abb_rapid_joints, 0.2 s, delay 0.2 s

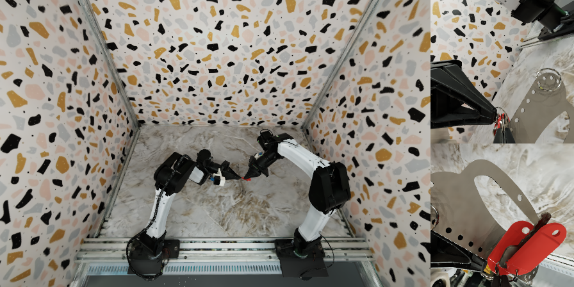R joints 20 103 83 -71 -41 40, 269 -91 147, -24 60 -76, -42 -77 -48, 2. L joints -31 128 59 73 84 52, 272 -53 132, -43 -90 1, -51 23 -83, 2. Camera -144 77 874, 64 -3 -76, -1 -100 3
T_ROB_R: MoveAbsJ [19.5,103.2,82.7,-71.1,-40.7,40.0], vmax, fine, tool0;
T_ROB_R: g_MoveTo 2.0;
T_ROB_L: MoveAbsJ [-31.2,128.2,59.0,73.0,84.4,51.9], vmax, fine, tool0;
T_ROB_L: g_MoveTo 1.7;

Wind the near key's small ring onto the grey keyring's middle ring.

T_ROB_R: MoveAbsJ [19.5,104.4,82.7,-72.6,-40.1,41.9], vmax, fine, tool0;
T_ROB_R: g_MoveTo 0.0;
T_ROB_L: MoveAbsJ [-31.4,128.9,58.7,72.0,86.4,52.3], vmax, fine, tool0;
T_ROB_L: g_MoveTo 0.0;
